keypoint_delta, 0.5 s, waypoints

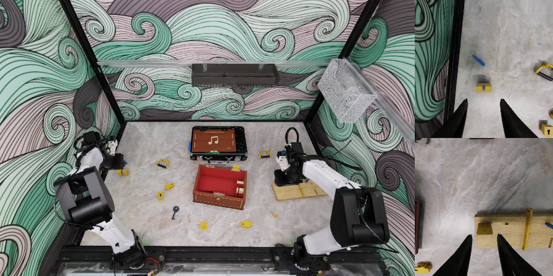R 328 802 431, -3 97 24, 99 1 11, 43. L -420 768 501, -4 91 42, 100 0 9, 53. Camera 871, 0 76 65, 100 0 0

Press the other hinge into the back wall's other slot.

R499527495498497512507496512 L500500500496500500505500501
